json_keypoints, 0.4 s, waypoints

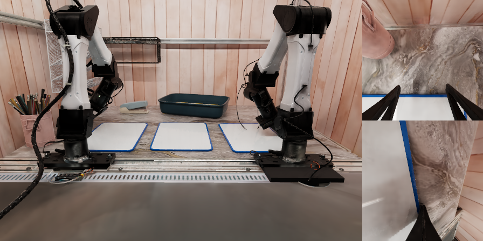R 237 -365 12, 6 -52 -85, -7 -85 52, 0. L 291 393 46, 0 57 -82, 100 -2 -2, 89. Camera -591 5 314, 96 1 -29, 1 -100 0
{"right": {"points": [230.2, -302.8, 114.3, 237.8, -356.9, 7.0, 236.4, -374.0, 17.3]}, "left": {"points": [290.9, 324.0, 144.5, 345.2, 391.7, 45.2, 235.9, 393.8, 47.0]}}

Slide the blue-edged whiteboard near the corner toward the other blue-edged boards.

{"right": {"points": [210.4, -316.0, 115.3, 207.3, -369.6, 7.5, 206.5, -386.7, 17.9]}, "left": {"points": [290.7, 323.9, 144.6, 345.1, 391.8, 45.3, 235.5, 393.6, 47.1]}}
